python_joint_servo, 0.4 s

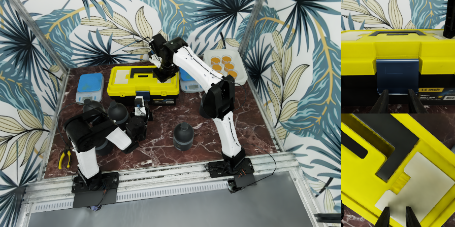R joints 33 123 129 -76 1 0, 408 -41 194, 27 17 -95, 54 -84 1, 20. L joints -54 108 27 79 -47 -2, 330 71 123, 99 -10 -6, -10 -99 0, 25. Camera -181 -28 852, 51 -4 -86, -10 -99 -2
right.servo_j([0.571, 2.150, 2.247, -1.326, 0.026, 0.003])
right.gripper.move(0.020)
left.servo_j([-0.938, 1.891, 0.467, 1.380, -0.826, -0.029])
left.gripper.move(0.025)

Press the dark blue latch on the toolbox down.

right.servo_j([0.572, 2.149, 2.220, -1.321, 0.029, 0.006])
left.servo_j([-0.924, 1.909, 0.479, 1.386, -0.812, -0.028])
left.gripper.move(0.012)
